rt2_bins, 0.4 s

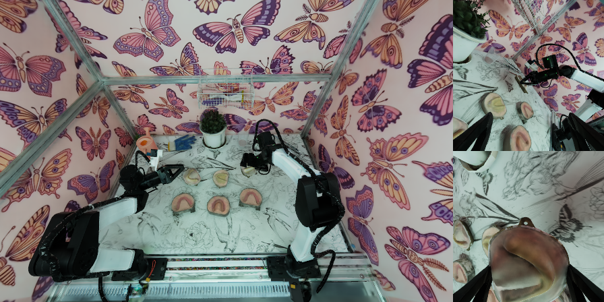R 420 -164 108, 32 37 -87, 0 -92 -39, 89. L 341 151 219, 46 -89 1, -60 -30 75, 95. Camera -49 -48 798, 64 0 -77, -1 -100 -1

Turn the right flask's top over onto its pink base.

0 116 141 155 178 119 126 93 126 88 130 110 151 115 0
